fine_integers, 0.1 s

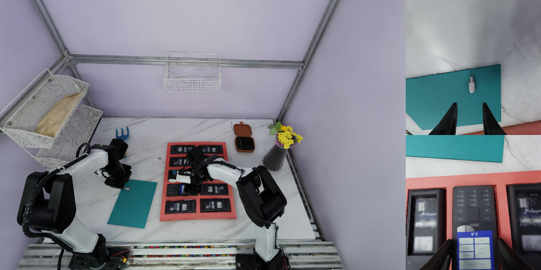R 277 13 48, -7 52 -85, 100 5 -5, 55. L 278 286 60, -1 0 -100, 97 -23 -1, 31. Camera -98 -54 862, 65 0 -76, 3 -100 3
27715,1313,4832,-18600,-19198,-4673,5476,27788,28635,5986,-24584,-19450,100,3114

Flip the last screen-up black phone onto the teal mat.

28375,2087,7772,-18189,-19235,-5649,4024,27765,28616,5986,-24586,-19451,106,3178
